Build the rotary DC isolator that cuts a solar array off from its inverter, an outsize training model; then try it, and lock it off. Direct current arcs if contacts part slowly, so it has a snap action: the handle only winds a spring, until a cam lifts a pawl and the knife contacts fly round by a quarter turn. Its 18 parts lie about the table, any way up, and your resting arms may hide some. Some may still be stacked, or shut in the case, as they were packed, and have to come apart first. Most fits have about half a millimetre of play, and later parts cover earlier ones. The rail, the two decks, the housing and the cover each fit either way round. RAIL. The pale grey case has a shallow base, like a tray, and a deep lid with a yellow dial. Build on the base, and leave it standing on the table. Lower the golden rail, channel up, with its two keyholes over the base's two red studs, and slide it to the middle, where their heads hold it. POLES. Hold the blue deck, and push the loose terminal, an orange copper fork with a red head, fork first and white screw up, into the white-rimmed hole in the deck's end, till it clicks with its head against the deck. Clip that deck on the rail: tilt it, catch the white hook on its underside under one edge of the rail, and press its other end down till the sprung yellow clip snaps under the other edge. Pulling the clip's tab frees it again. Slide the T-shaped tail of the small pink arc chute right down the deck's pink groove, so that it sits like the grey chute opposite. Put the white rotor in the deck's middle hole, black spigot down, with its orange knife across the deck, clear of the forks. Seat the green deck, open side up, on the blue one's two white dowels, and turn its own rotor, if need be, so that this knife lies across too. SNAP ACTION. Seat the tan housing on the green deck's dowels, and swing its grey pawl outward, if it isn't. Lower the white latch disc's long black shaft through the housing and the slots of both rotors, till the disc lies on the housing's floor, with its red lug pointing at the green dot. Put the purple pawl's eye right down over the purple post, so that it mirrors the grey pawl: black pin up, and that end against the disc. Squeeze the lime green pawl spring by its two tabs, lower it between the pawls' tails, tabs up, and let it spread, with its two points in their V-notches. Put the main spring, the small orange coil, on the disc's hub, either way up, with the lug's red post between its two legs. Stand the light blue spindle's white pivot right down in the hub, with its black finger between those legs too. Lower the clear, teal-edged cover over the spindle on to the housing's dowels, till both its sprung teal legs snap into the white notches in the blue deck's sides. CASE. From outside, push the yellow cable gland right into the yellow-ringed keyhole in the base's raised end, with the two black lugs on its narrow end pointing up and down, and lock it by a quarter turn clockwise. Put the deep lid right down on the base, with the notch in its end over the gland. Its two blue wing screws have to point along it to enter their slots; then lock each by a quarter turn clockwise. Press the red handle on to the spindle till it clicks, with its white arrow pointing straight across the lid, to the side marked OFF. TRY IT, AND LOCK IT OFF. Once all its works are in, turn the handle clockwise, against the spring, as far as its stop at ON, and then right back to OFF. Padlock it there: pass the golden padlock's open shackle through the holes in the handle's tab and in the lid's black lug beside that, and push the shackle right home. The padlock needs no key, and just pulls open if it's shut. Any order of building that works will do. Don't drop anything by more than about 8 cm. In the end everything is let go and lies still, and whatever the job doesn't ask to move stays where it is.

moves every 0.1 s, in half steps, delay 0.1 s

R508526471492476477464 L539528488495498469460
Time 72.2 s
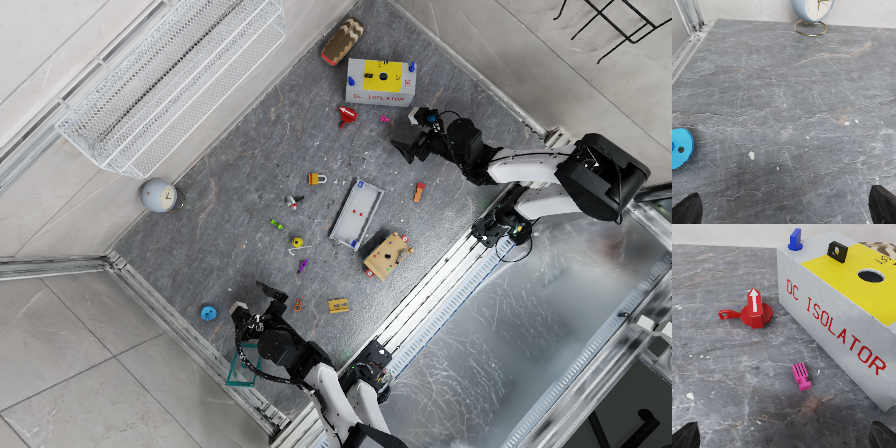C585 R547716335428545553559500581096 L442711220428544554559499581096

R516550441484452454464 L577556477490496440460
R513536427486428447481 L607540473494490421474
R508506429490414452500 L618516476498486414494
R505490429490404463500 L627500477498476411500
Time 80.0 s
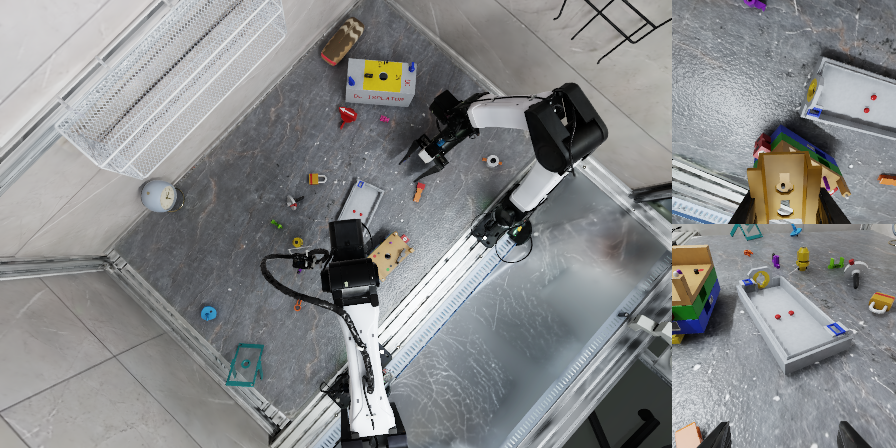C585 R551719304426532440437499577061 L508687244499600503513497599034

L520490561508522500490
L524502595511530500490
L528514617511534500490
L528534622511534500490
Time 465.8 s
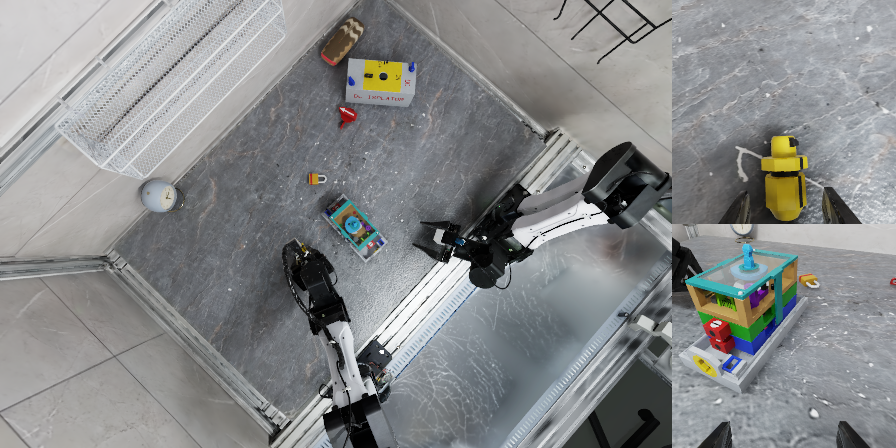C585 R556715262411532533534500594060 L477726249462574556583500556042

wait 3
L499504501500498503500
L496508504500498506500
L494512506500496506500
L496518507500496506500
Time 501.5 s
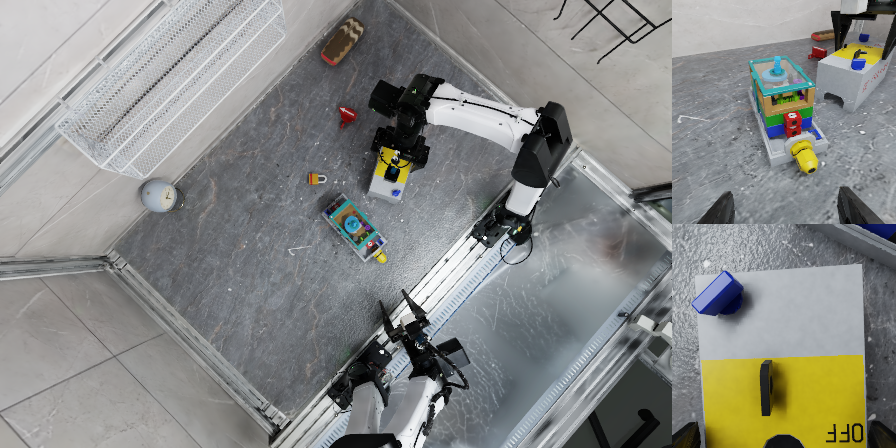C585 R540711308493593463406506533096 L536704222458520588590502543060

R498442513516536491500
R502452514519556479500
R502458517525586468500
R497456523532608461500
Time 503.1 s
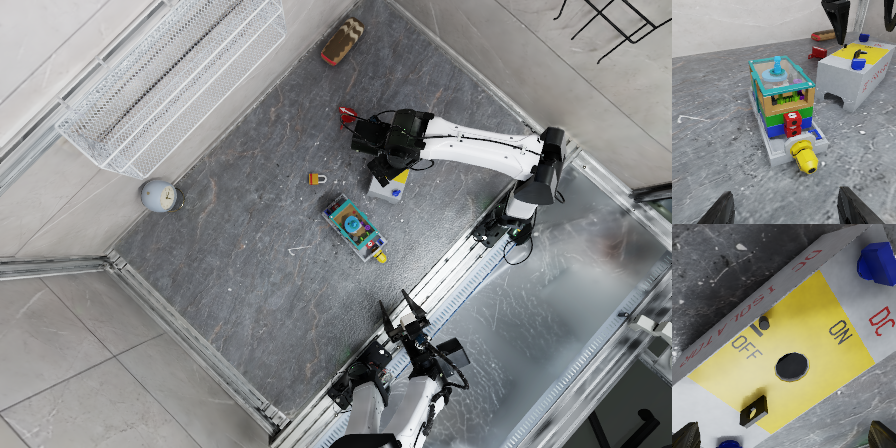C585 R541703306515598510584482551096 L536704222458520588590502543060

R479480533561624541500
R481478532558608541500
R476476533550582541500
R472478535543562537500
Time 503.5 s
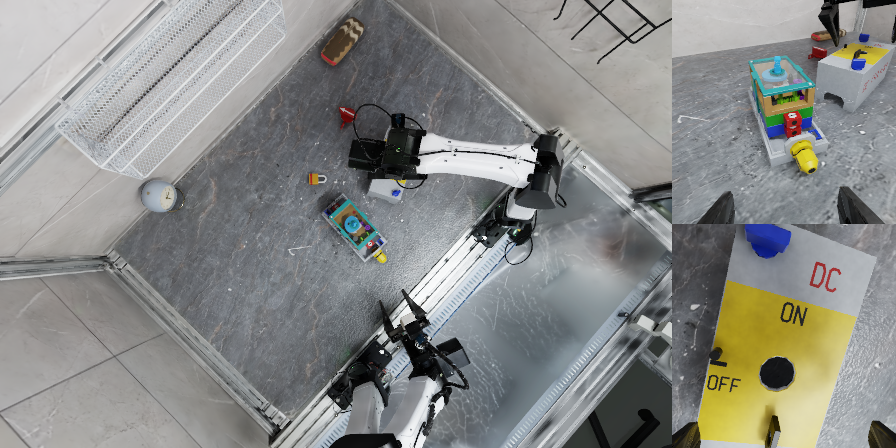C585 R541705305518596522598483492096 L536704222458520588590502543060

R476484533536538529500
R479492533529522522500
R482488531525510518500
R479480531524504516500
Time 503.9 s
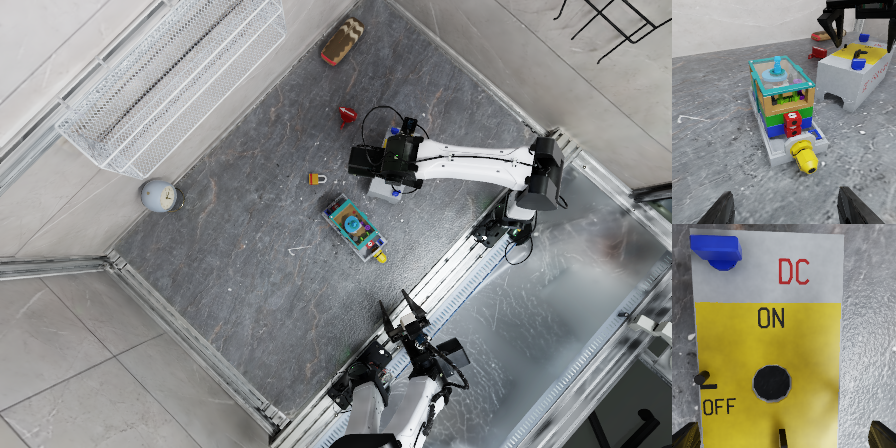C585 R541708305518595526595490470096 L536704222458520588590502543060

R477472530522500518500
R477470530522498515500
R478470529521498513500
R479470531521498513500
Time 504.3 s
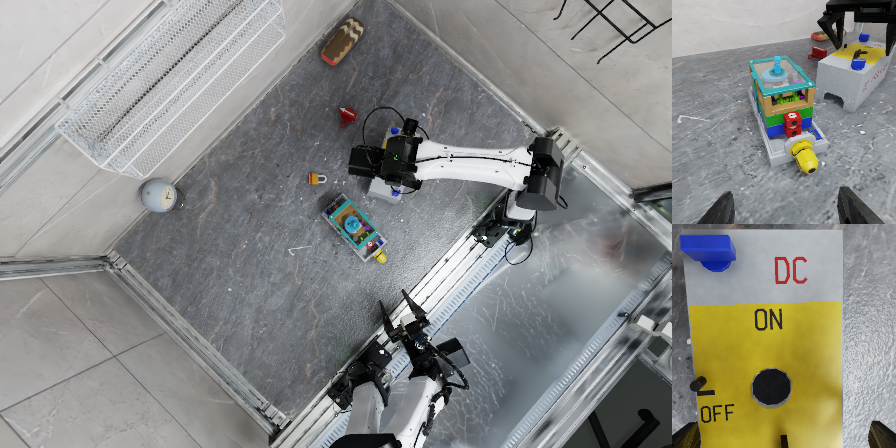C585 R541709306518595527594491468096 L536704222458520588590502543060

R481470526518498513500
R485474522515498510500
R490482515511498506500
R493492510506498503500
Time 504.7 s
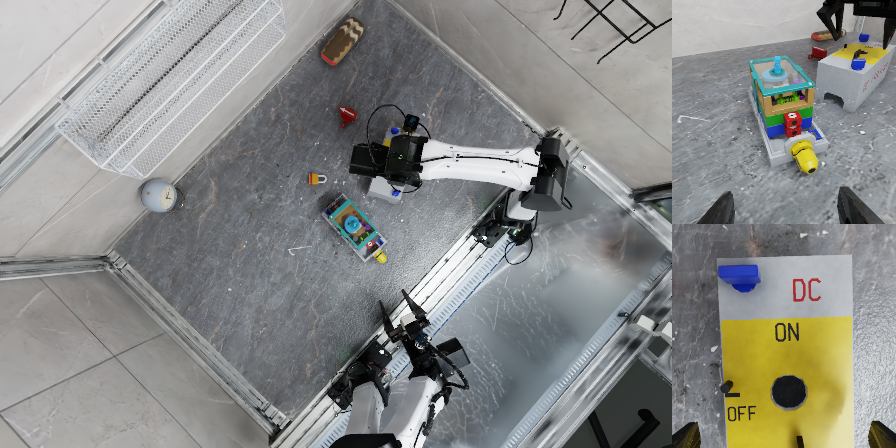C585 R539706309513593534595498468096 L536704222458520588590502543060

R496498504
R496500501
hold
hold
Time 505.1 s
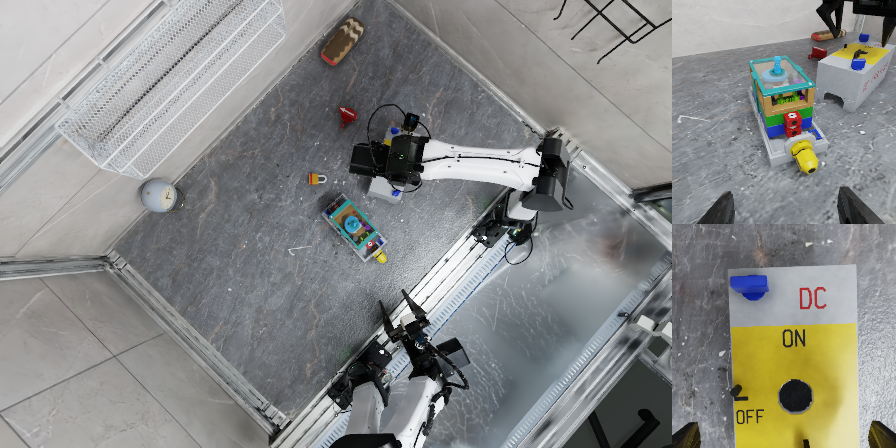C585 R538705309512593536595500469096 L536704222458520588590502543060

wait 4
R503506500
R506510503
R508514503
R513518502499498499500
R521520499
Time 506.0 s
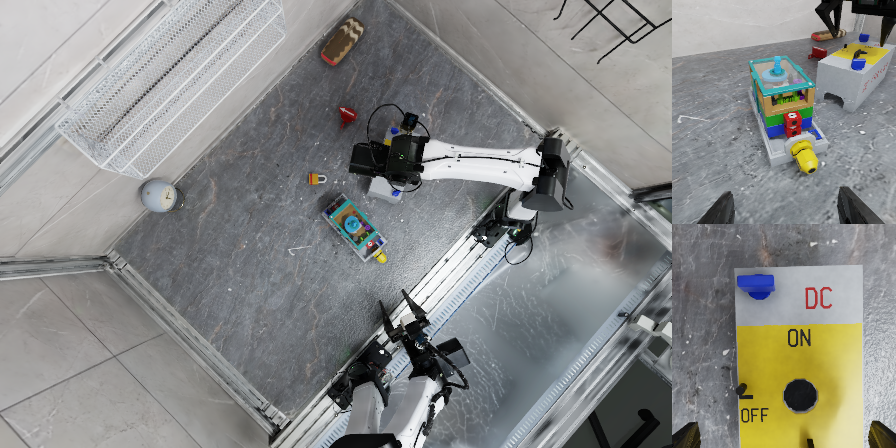C585 R538705310511593536595501470096 L536704222458520588590502543060

R524520499497498497500
R520512501
R514510500
R510508502
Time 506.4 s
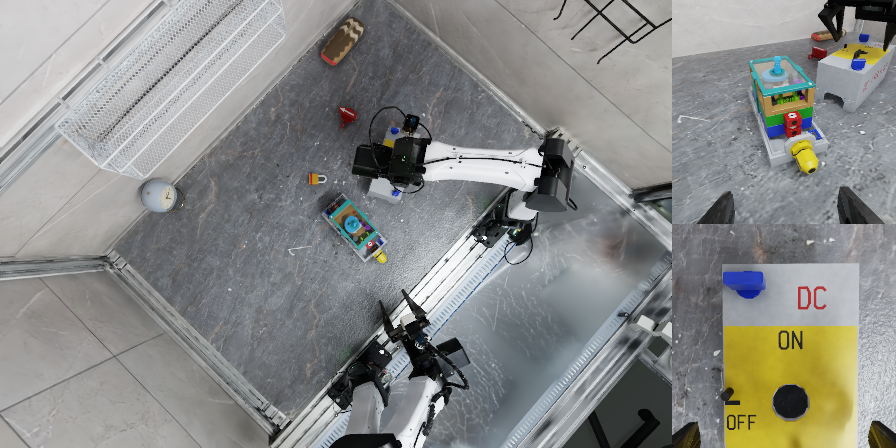C585 R539707309511593536596500471096 L536704222458520588590502543060

R513510502
R514510500
R514510500
R511508500
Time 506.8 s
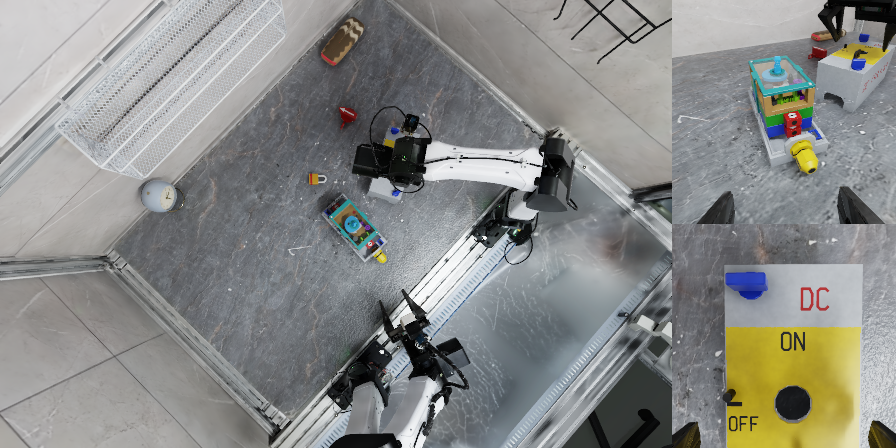C585 R540708310511593536596500471096 L536704222458520588590502543060

R507504499
R503500497
hold
hold
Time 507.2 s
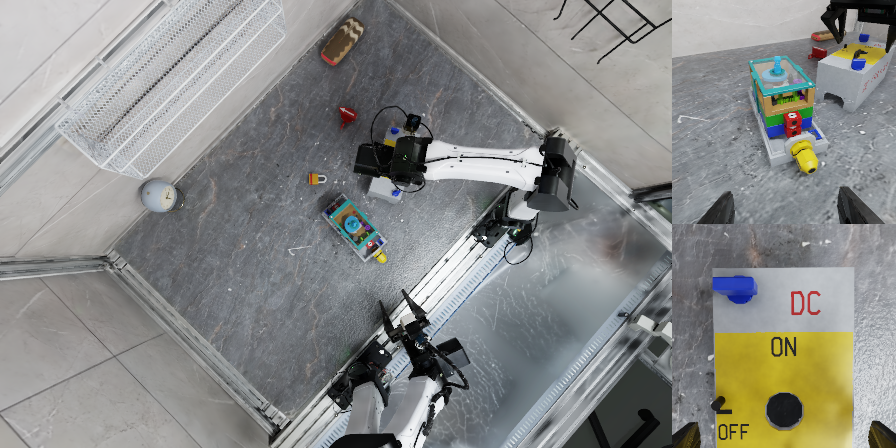C585 R541708310512593536596499471096 L536704222458520588590502543060

hold
hold
R500508503
R498516507
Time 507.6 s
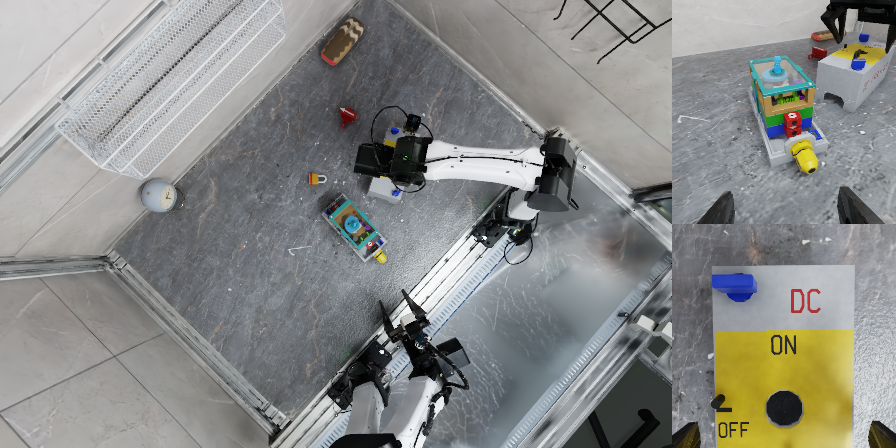C585 R541708310511593535596499471096 L536704222458520588590502543060

R500522508
R498526510
R498528510
R498530510
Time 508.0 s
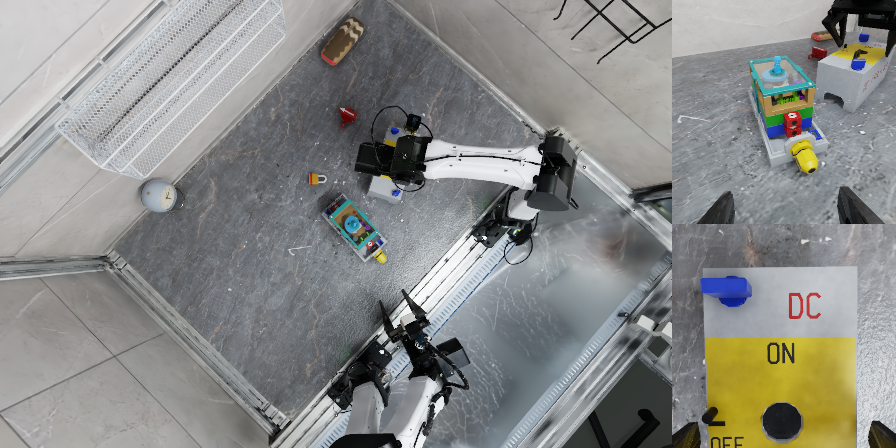C585 R541710311512593535596499470096 L536704222458520588590502543060

R498528510
R497528508
R497524508
R498526507
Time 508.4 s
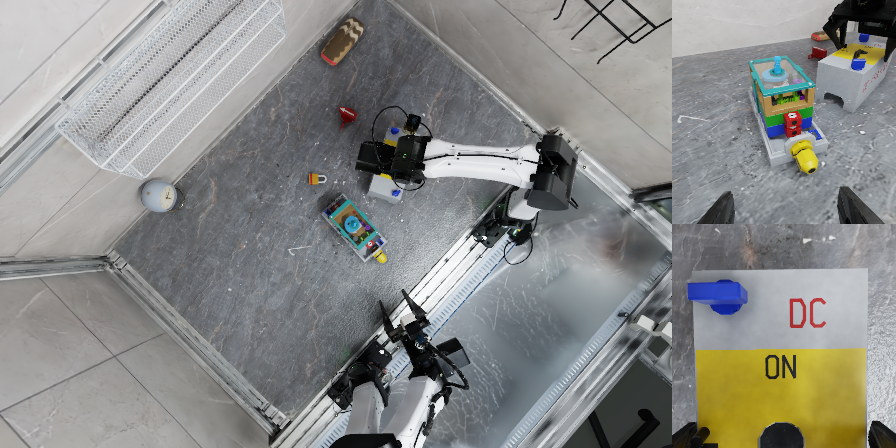C585 R542713312511593535596500470096 L536704222458520588590502543060

R501528507
R503528506
R501524504
R500518503
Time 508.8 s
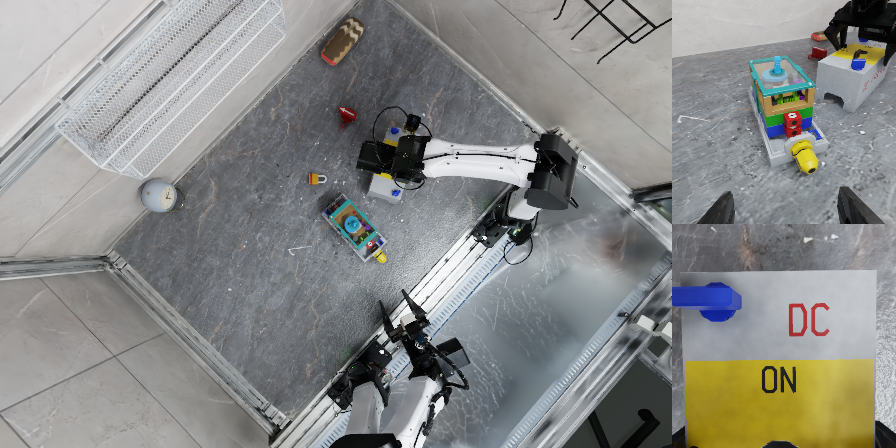C585 R542715313511593535596500470096 L536704222458520588590502543060

R499514501
R499512501
R500512500
R500512500
R500512500
R500512500
R501510501
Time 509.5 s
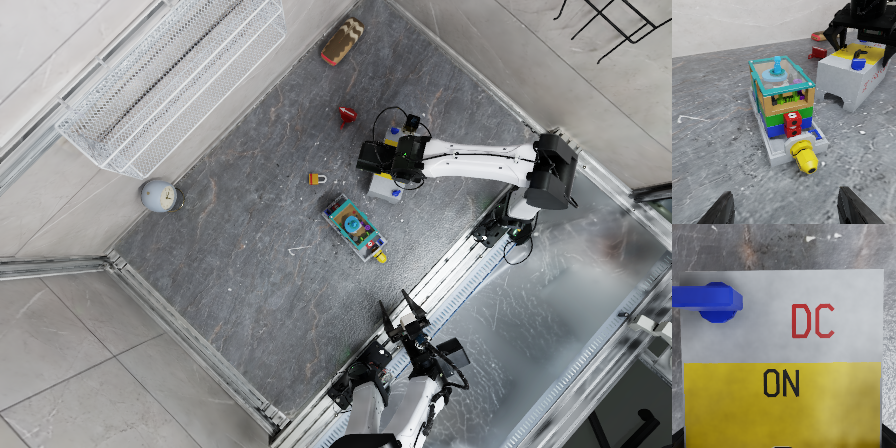C585 R542716313510593535596500471096 L536704222458520588590502543060

R500508500
hold
hold
hold
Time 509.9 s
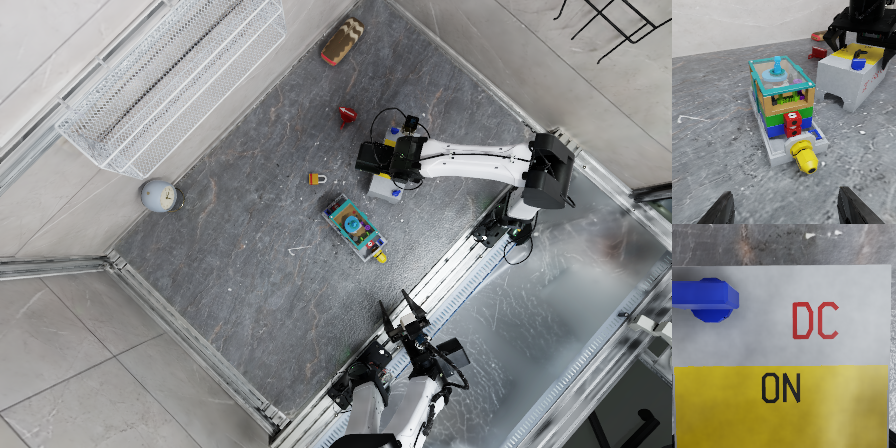C585 R542717313511593535596499471096 L536704222458520588590502543060

R500500500501500499460
R500500500501500499460
R500498500501500499460
R500498500500500500460
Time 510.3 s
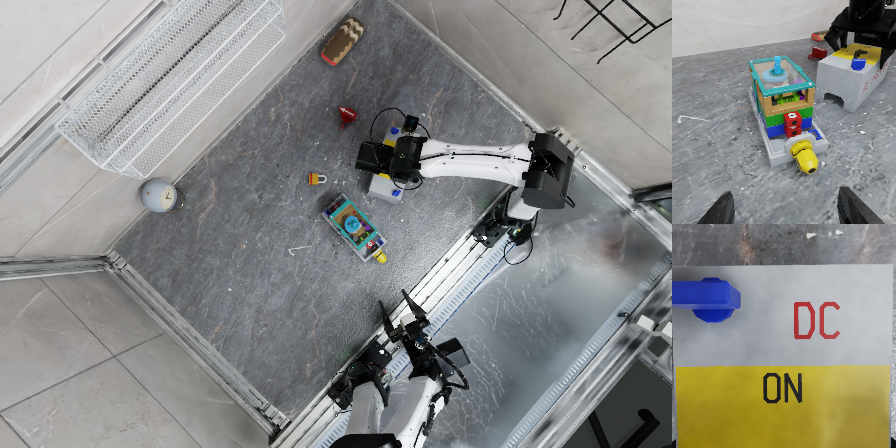C585 R542718313511593535596499471088 L536704222458520588590502543060

R500500500500500500460
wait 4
R510474499499500496490
R518450496499498490490
R514422489499494490490
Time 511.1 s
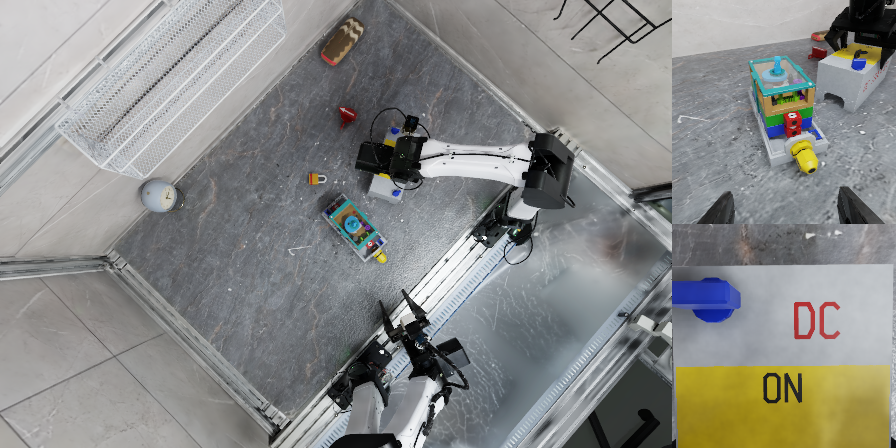C585 R542717313512593535596498471088 L536704222458520588590502543060

R505400482500488494490
R490382466500476497490
R483370450500464497490
R469362438501456501490
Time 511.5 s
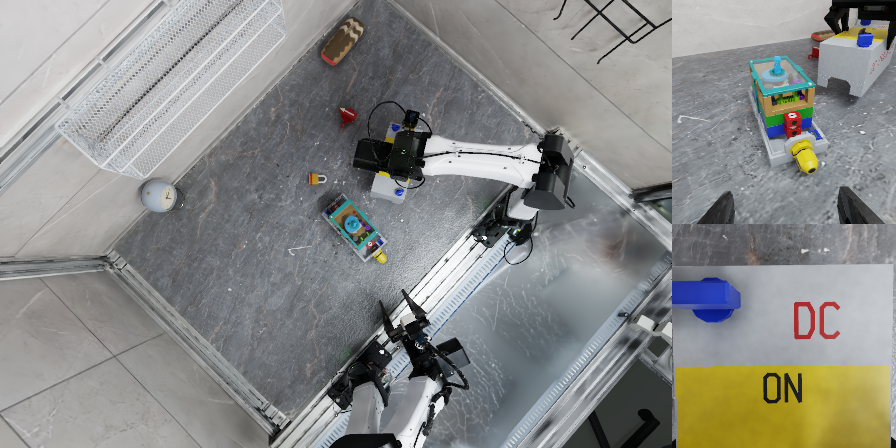C585 R541706310513593534597495476088 L536704222458520588590502543060

R465364437501452504490
R466388435501452504490
R468414437501452501490
R475450444501458499490
